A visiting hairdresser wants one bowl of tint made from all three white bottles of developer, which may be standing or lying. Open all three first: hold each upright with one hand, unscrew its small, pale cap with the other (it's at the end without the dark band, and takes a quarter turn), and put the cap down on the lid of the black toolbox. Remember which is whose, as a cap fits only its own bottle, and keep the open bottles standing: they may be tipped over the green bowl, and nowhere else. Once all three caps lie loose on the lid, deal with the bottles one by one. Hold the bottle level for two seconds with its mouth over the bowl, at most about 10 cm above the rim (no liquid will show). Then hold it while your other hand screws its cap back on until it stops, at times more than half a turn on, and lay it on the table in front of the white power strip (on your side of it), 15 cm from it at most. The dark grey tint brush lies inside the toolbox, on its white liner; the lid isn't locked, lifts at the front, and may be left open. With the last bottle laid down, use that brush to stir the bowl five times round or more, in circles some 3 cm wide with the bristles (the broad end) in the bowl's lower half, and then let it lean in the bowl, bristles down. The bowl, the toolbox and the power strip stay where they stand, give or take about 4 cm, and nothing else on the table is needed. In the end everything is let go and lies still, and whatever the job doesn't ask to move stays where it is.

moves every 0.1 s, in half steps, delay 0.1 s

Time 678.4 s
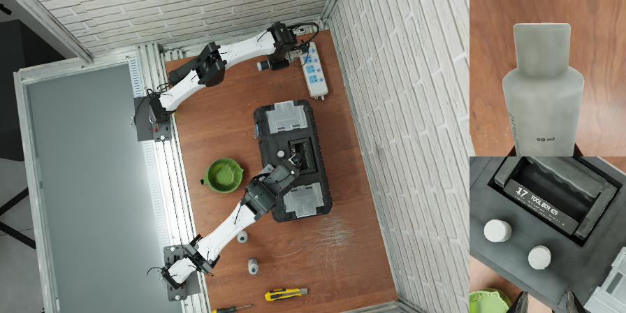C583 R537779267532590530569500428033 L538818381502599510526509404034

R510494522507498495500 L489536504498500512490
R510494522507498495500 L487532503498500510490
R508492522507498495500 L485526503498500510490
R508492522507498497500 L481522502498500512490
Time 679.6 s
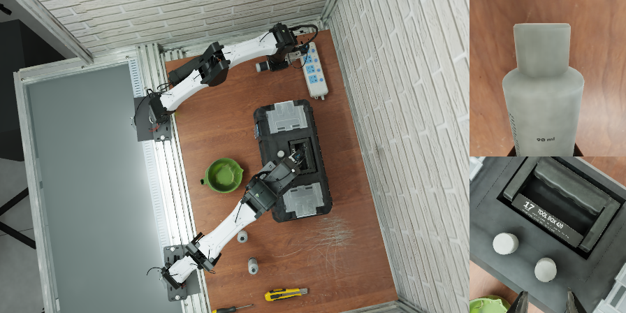C583 R538778271533588534570501429033 L536823382498600508526509404034

hold
hold
hold
hold
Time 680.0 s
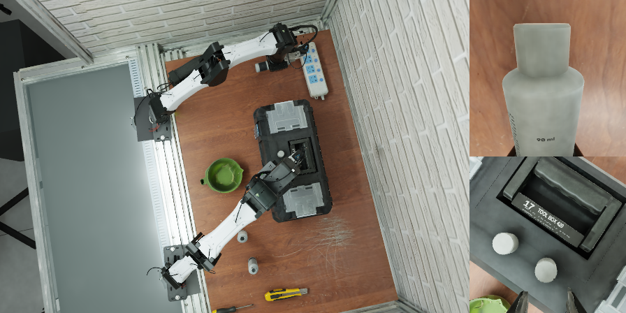C583 R538779271533588533570501429033 L536823382497600508525509404034

hold
L504506501
L506510501
L508512502
L510514502
L514514503
L514512503
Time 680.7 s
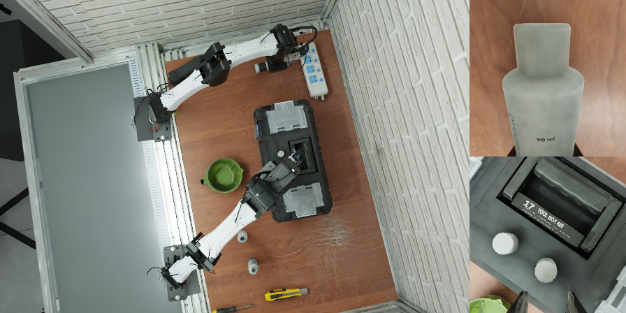C583 R538779271533588533570501429033 L536826382496600508525509404034

L517512506
L517512506
L517510506
L515512505
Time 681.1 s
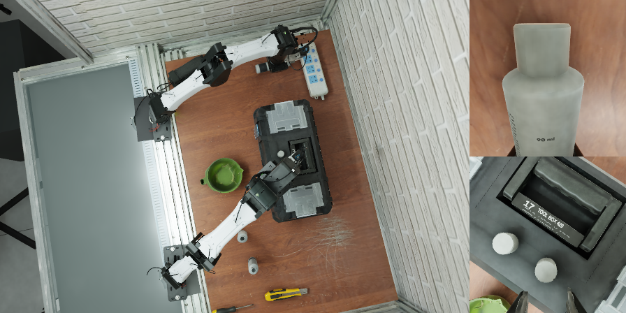C583 R538779271533588533570501429033 L537828382496600508525509404034

L517512506
L517510506
L518512504
L516514503
